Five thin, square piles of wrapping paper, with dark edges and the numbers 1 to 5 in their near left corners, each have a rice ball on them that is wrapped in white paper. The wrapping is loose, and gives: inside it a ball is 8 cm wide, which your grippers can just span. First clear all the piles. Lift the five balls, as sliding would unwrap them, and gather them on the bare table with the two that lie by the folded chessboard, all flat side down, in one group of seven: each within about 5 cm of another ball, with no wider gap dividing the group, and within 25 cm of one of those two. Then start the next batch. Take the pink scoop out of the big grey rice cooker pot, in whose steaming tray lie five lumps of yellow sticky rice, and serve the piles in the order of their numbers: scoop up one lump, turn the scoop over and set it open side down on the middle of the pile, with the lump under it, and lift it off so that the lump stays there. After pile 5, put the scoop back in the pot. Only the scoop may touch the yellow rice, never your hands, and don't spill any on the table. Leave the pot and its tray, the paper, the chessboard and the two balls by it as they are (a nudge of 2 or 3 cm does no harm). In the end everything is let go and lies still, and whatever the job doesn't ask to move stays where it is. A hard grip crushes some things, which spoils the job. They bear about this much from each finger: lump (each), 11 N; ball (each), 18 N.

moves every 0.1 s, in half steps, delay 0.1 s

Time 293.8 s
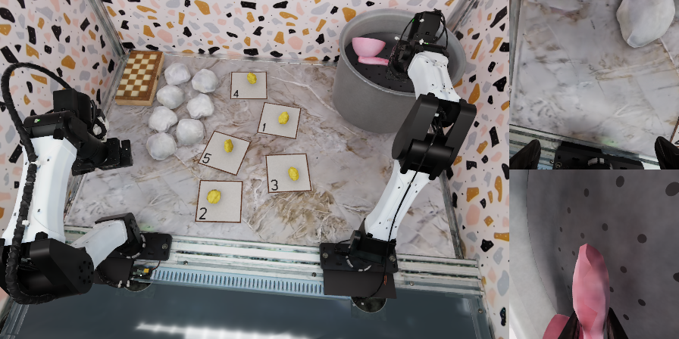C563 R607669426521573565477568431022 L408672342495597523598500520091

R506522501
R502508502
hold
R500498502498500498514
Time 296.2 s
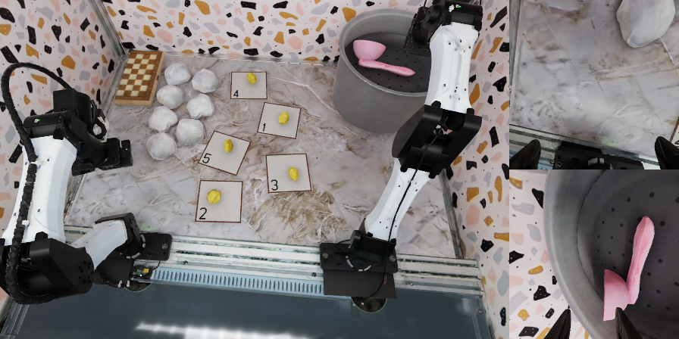C563 R607642421521573565477569431037 L408672342495597523598500520091

R497512494
R498504496
hold
hold
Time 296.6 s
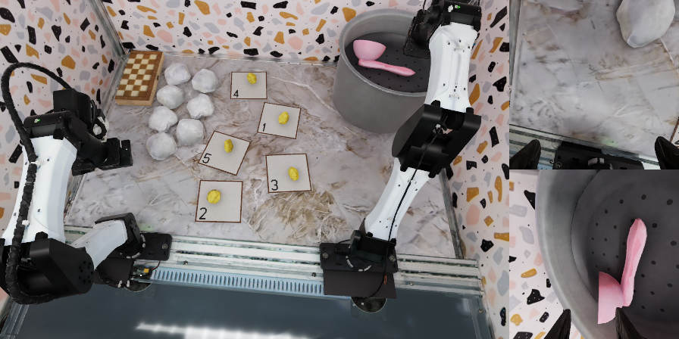C563 R607644420522574563477567429037 L408672342495597523598500520091

hold
hold
hold
hold
hold
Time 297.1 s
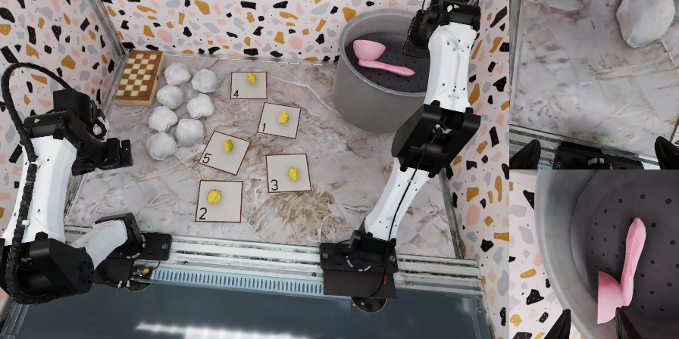C563 R607644420522574563476567429037 L408672342495597523598500520091

hold
hold
hold
hold
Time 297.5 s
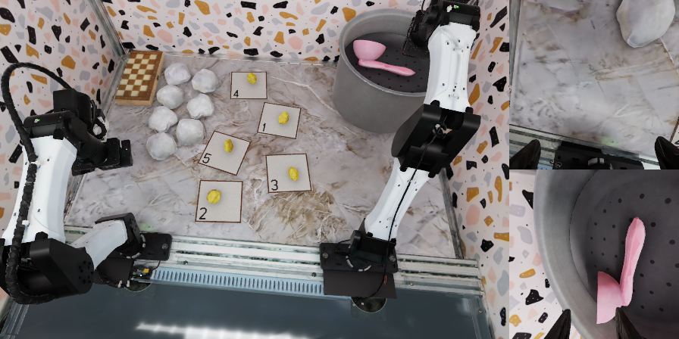C563 R607644420522575563476567429037 L408672342495597523598500520091

hold
hold
hold
hold
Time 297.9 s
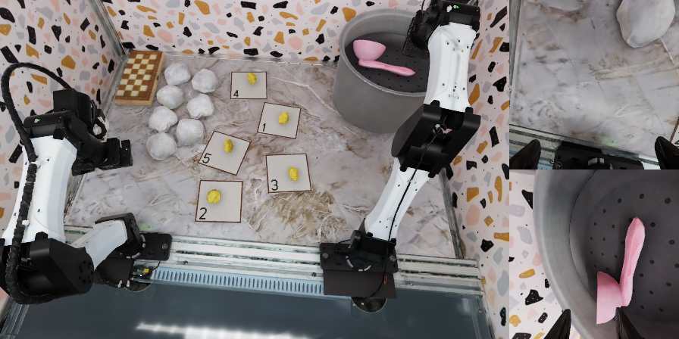C563 R607644420522575563476566429037 L408672342495597523598500520091

hold
hold
hold
hold
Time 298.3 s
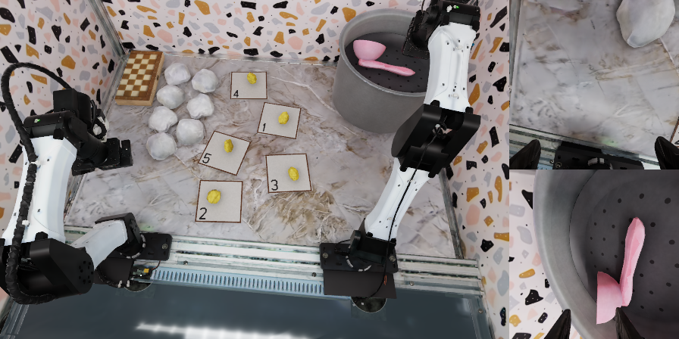C563 R607644420522575563476566429037 L408672342495597523598500520091

done
